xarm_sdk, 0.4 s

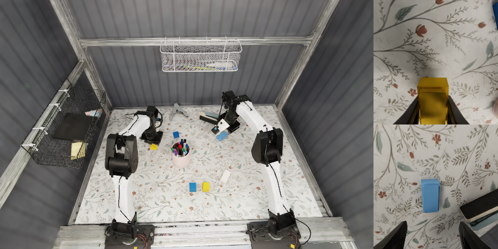R 494 -164 83, 13 10 -99, 80 58 16, 67. L 434 233 47, 9 -3 -100, -25 -97 1, 31. Camera -128 60 889, 63 -1 -77, -3 -100 -1
right.set_servo_cartesian([493.9, -164.2, 83.1, 170.7, -0.2, 126.3])
right.set_gripper_position(622)
left.set_servo_cartesian([434.2, 232.6, 47.0, 179.6, -5.3, -14.2])
left.set_gripper_position(286)

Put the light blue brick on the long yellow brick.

right.set_servo_cartesian([493.9, -164.2, 83.3, 170.6, -0.1, 126.3])
right.set_gripper_position(618)
left.set_servo_cartesian([402.0, 271.7, 64.5, 179.5, -8.1, -26.2])
left.set_gripper_position(169)
